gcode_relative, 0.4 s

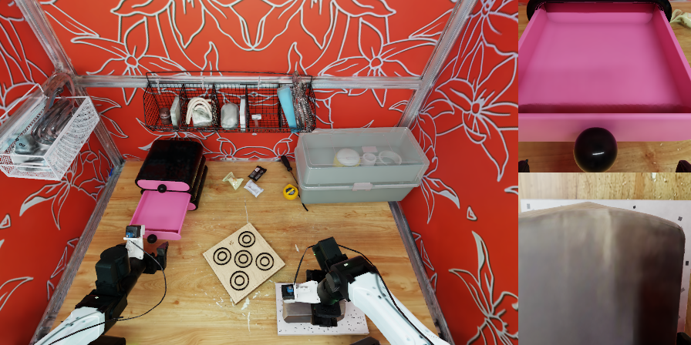R 149 -204 70, 0 27 -96, 100 3 0, 91. L 301 282 104, 89 -5 -46, -6 -100 0, 92. Camera -74 -65 877, 66 2 -75, 2 -100 -1

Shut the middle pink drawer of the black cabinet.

T1 G91 G1 X-15.1 Y-7.2 Z25.5 A-0.7 B1.8 C0.4 S92.4
T2 G91 G1 X0.0 Y0.0 Z0.0 A0.0 B0.0 C0.0 S92.1
